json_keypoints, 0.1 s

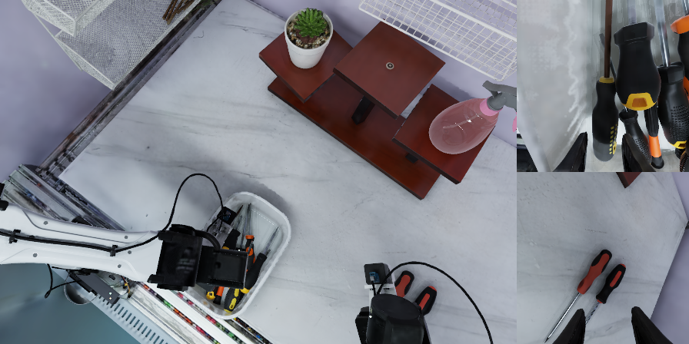R 250 -240 130, 60 -17 -78, 52 -65 55, 43. L 116 106 44, 5 4 -100, 6 -100 -3, 33. Camera 148 -5 759, 26 17 -95, 57 -82 0
{"right": {"points": [177.9, -218.7, 222.8, 234.0, -219.2, 112.2, 266.8, -260.0, 146.9]}, "left": {"points": [110.6, 101.7, 163.7, 117.9, 79.3, 43.0, 114.7, 132.6, 44.7]}}

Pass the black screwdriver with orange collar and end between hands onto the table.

{"right": {"points": [177.9, -218.8, 222.9, 234.0, -219.3, 112.2, 266.9, -260.2, 146.9]}, "left": {"points": [100.7, 75.3, 207.3, 104.5, 50.9, 87.0, 96.0, 102.3, 87.6]}}
